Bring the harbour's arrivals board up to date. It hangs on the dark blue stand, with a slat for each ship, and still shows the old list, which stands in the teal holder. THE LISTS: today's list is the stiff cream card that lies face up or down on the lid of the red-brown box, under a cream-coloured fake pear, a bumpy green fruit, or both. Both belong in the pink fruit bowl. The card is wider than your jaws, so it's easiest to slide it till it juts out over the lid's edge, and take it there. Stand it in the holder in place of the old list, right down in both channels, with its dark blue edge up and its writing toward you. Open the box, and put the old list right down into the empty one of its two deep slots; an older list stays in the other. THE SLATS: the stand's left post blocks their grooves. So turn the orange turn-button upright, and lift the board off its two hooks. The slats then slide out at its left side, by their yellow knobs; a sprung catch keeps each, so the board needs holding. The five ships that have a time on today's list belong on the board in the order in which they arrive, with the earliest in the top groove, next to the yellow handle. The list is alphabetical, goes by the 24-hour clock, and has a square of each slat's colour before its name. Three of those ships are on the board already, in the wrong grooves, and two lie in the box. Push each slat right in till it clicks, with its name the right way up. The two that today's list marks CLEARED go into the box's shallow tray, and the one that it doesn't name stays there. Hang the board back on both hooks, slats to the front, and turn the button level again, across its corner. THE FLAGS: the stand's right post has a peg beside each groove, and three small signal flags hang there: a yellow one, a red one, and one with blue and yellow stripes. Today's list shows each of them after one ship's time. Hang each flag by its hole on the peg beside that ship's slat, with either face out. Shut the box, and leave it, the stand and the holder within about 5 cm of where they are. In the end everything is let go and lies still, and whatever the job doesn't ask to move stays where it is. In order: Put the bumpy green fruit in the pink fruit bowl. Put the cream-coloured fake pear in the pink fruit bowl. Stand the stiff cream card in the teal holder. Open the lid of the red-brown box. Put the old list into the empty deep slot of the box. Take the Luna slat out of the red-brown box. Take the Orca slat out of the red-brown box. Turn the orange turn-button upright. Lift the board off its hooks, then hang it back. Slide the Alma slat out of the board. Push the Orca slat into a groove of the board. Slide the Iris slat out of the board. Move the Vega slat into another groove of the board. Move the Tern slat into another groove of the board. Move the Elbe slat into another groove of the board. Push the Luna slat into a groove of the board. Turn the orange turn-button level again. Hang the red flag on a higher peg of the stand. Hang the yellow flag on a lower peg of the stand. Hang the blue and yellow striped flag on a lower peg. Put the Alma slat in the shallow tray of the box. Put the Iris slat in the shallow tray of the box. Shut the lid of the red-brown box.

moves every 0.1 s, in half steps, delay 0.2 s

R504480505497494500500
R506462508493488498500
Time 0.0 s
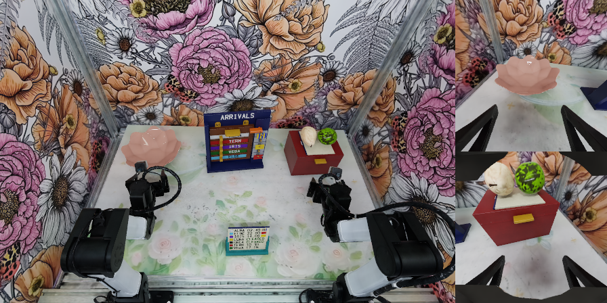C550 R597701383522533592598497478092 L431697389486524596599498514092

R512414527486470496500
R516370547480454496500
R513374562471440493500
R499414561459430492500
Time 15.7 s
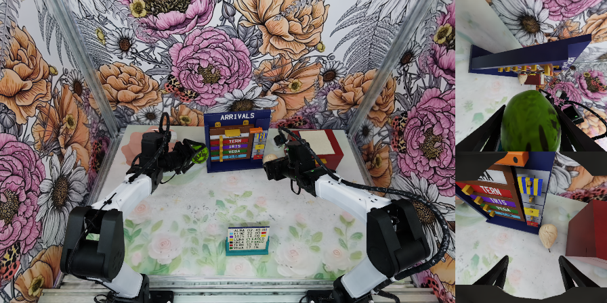C550 R548688395473563572594501534080 L479670392571536561543410503065

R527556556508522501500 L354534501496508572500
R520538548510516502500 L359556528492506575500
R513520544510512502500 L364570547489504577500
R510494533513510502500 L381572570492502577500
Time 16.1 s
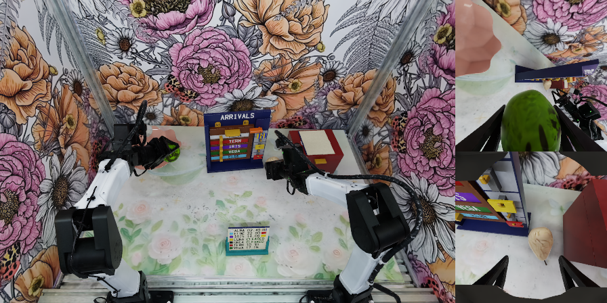C550 R552701403483566574598500522080 L453673395554557562570429504065

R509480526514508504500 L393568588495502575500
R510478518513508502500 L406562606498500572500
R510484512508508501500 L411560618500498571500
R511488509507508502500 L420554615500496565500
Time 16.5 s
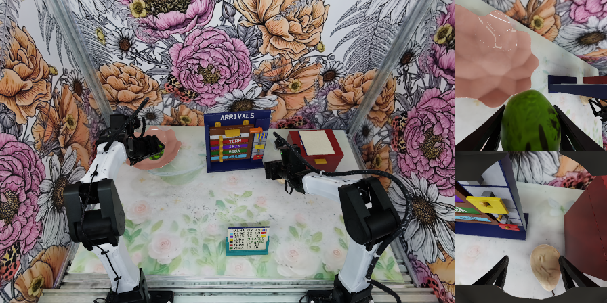C550 R553704406484564575598501521080 L435686408531575559590457507065

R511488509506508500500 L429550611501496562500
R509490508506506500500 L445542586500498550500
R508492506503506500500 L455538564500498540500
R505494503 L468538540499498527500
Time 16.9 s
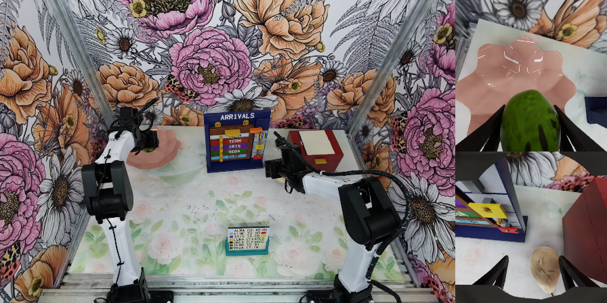C550 R553703407484563576598500520080 L423699427507581559599486509065

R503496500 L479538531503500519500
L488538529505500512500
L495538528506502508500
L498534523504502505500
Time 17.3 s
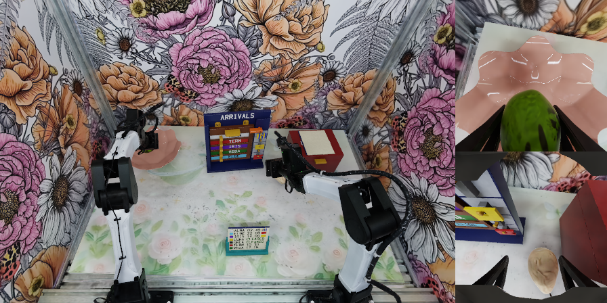C550 R554703407486562577598500517080 L418708432497582557599497510065

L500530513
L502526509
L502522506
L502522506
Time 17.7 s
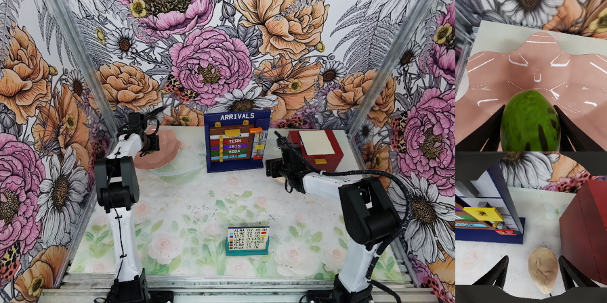C550 R554703407486562577599500517080 L418713435496581558600498510065

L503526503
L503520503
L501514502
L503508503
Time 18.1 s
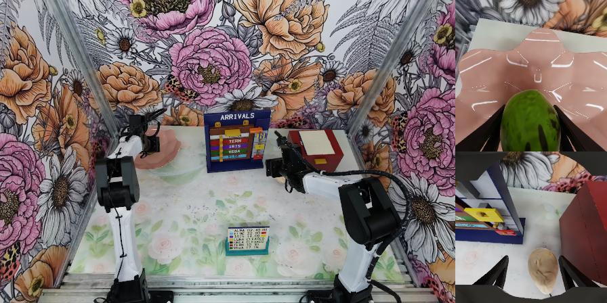C550 R554703408486562578599500517080 L417715435496581559600499510065

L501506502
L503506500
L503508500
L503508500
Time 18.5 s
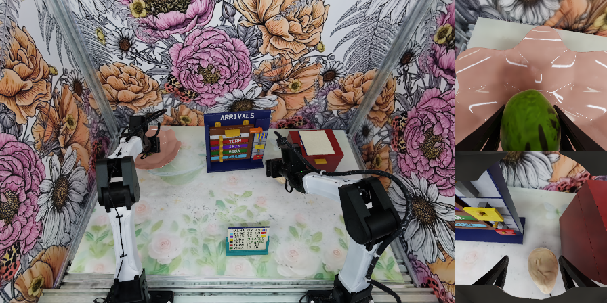C550 R554703407486562577599500517080 L417716436495581559600499510065

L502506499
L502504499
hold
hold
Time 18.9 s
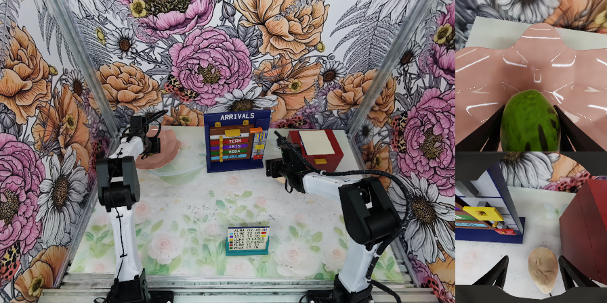C550 R554703407486562577599500517080 L418717436495581559600500509065

hold
R512500490503496500500 L500500500500500500514
R524502482503492500500 L500500500500500500514
R533514477502490499500 L499488496500500500509
R535532476499488498500 L499474490
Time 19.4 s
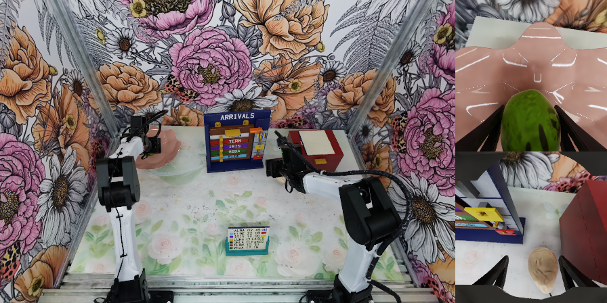C550 R554702407486562577598501518080 L418717436495581559600500509074

R518546484499490498500 L500456484
R502556490499490498500 L500434479
R493558498500492500500 L501412473
R493570504499494498500 L501392470
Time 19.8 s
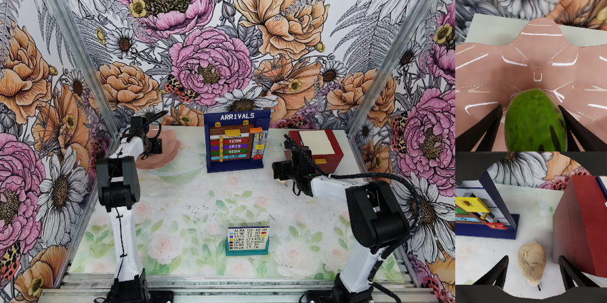C550 R560703405484561578598501519080 L418718435495582557600500509078

R496580501495496497500 L508382459507500496500
R497576497493496495500 L514388446505500493500
R500566497495498497500 L534394411503500482500
R502560499 L552396385502502472500
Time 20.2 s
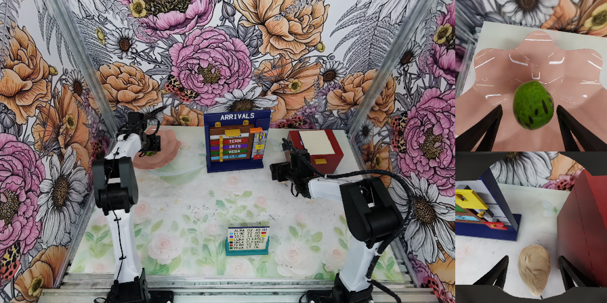C550 R559707407482559578598502522080 L418710432495582557600500509078

R503560500495500497500 L568392364503502463500
R503562500495500497500 L574384364506502461500
R506554498495500497500 L576384367506502458500
R506544498496500495500 L579392365505504456500
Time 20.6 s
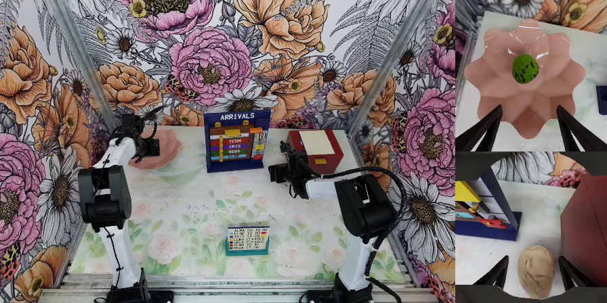C550 R558711408480559578597502523079 L425697413503583556599491508078

R507536496 L574410374502504459500
R507534496 L568424382499504462500
R507534496 L554442412498502467500
R507534496 L542458433496502474500
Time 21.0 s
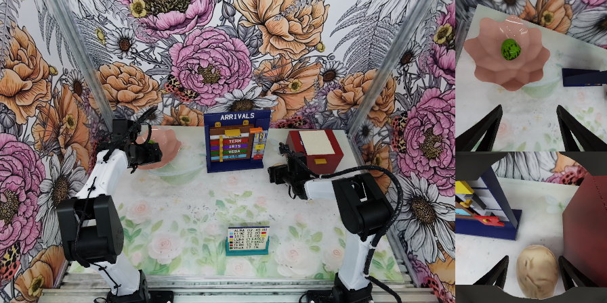C550 R558713408480560578597502523079 L434682394517579559597475506078

R509532495 L529474457497500481500
R510526494495502497500 L522484471497500487500
R510518494 L516484479498500488500
R509510495 L514482483499500490500
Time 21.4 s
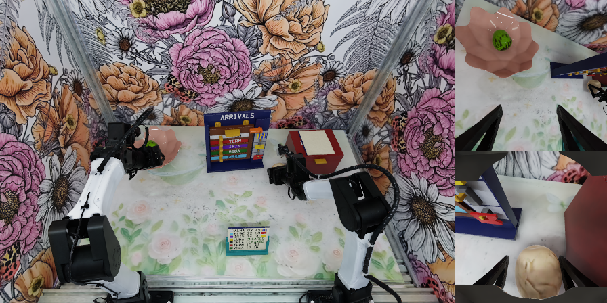C550 R557716408480560577597501524079 L439678386524577559594466505078

R509508495 L513480484501500492500
R507508496 L510480484501500492500
R507508496 L510480487502500493500
R506506498 L505486490
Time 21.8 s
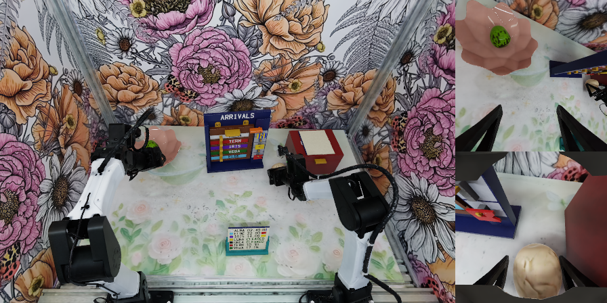C550 R558717408481561577597500524079 L440678385526577558593465506078

R506506498 L502494496
R505506496
R505506496 L498504501
R503504497
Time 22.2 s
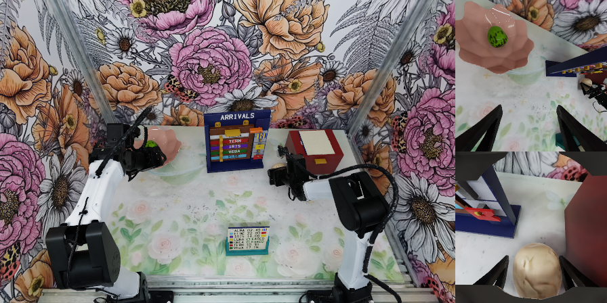C550 R558717408481561577597500524079 L441675384528576559592462505078

R503502500
hold
hold
hold
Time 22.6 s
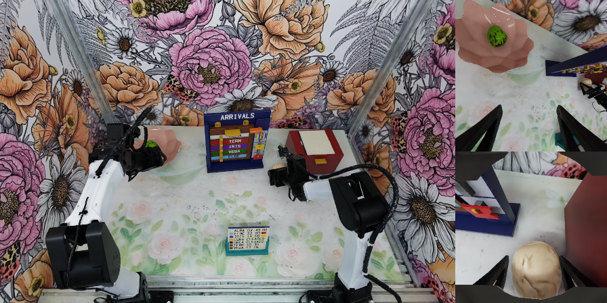C550 R558717407481562576597500524079 L442675383528576559592462505078

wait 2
R500498503501502502495
R500498503501502502495
R498496501503500500494
R496494501503498500494
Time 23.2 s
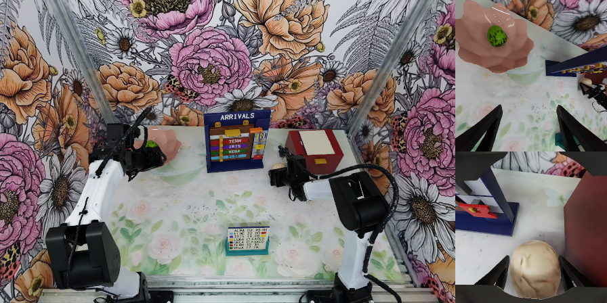C550 R559718407482562576597500523076 L442675383528576559592462505078

R493494501503498500494
R490494501503498500494
R489494499503496500494
R487494500501496502494
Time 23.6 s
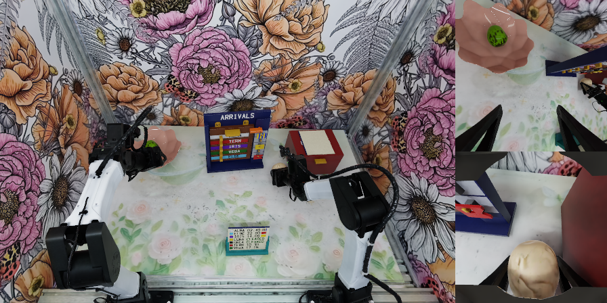C550 R560718408483562576598500521068 L442675384528576559592462505078

R487494500501494502494
R489494499501496502495
R492496499501496502495
R490480495501496502507
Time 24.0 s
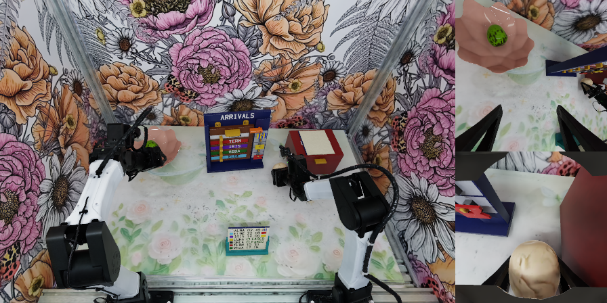C550 R560718408484562577598500521064 L441675384528576558592462506078

R489466491
R489446481
R488426471
R483392449 L520498496499502490513
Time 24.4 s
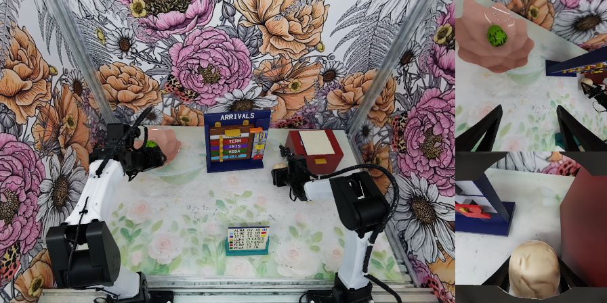C550 R560718407484563576598500521064 L441675384528576559592462505078

R480378427501496502500 L539494493500504479513
R451374418504480505500 L588486483501506449507
R427376417505466506500 L633474474502510422500
R396396431508446506500 L667458468505512404500
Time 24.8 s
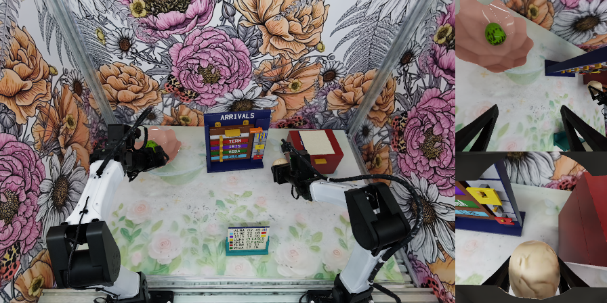C550 R557701401480559578597501524064 L444676383531575558590458506090

R373412437509428508500 L678434472509512393500
R356408451516416510500 L681420475514512386500
R347390456522410513500 L679412479514512383500
R356386460524416513500 L660406485515510391500
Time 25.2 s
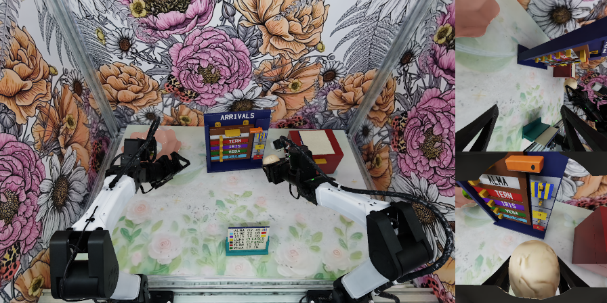C550 R542686392459554573588503547064 L467678378561558554565425506090

R367400461522420513500 L643394489517508396500
R402440462515438508500 L604396499520504415500
R430466467507454505500 L575410499518504432500
R461484473504470502500 L538420502516500455500
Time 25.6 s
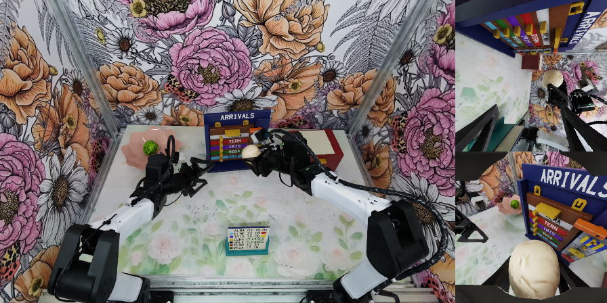C550 R522669390429541558564501577064 L492675373582524552524403506090

R476484481503482500500 L512428505518498472500
R484486487503488500500 L498442504515496484500
R488486492501492502500 L498464501511498491500
R489484493501492502500 L498476501508498494500
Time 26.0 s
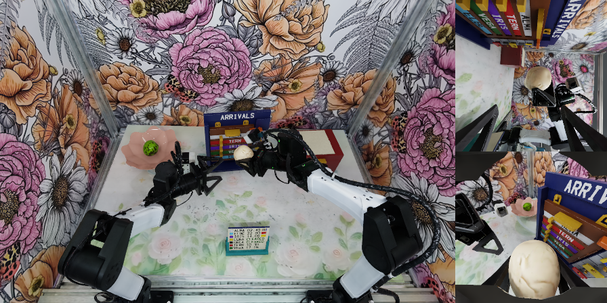C550 R517668387422540548553501585064 L500668373586504551503400502090

R489486493501494502500 L498478501507498496500
R492488494 L498484501506498498500
R495494494 L499490498
R499498498 L499492498
